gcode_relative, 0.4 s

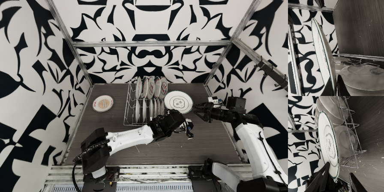R 286 -239 256, 55 68 -47, -25 -41 -88, 42. L 290 -121 227, 80 -44 -40, -37 16 -91, 5. Camera -53 68 803, 63 -1 -78, -1 -100 1

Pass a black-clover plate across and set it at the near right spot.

T1 G91 G1 X8.5 Y9.9 Z-6.9 A-0.2 B-0.3 C-0.4 S42.4
T2 G91 G1 X-0.3 Y0.1 Z-0.7 A0.1 B0.1 C-0.1 S0.0
